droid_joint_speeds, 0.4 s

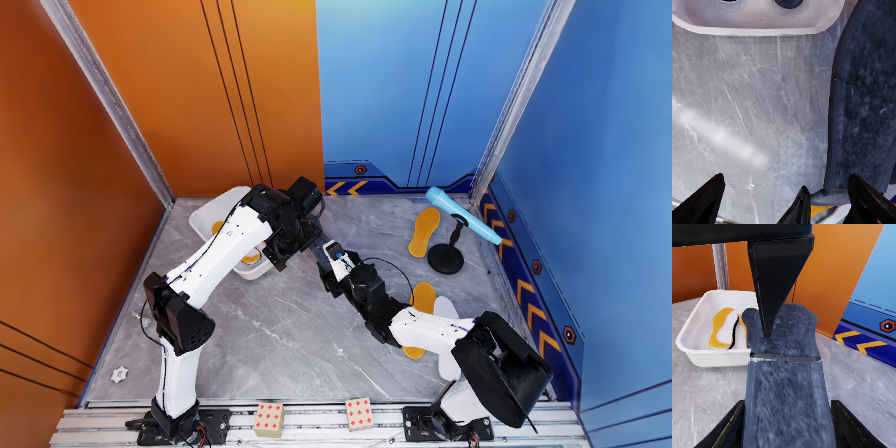R joints 42 84 36 36 11 -7, 344 -40 188, 85 49 -20, 52 -83 17, 60. L joints -39 118 128 -86 -7 -81, 347 45 219, 27 -5 -96, 65 -73 22, 90. Camera -129 -56 878, 65 0 -76, -1 -100 -1

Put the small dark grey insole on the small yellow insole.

[0.10, -0.04, -0.14, 0.10, -0.08, -0.09, 0.54, 0.00, 0.00, 0.00, 0.01, 0.00, 0.00, 0.01]
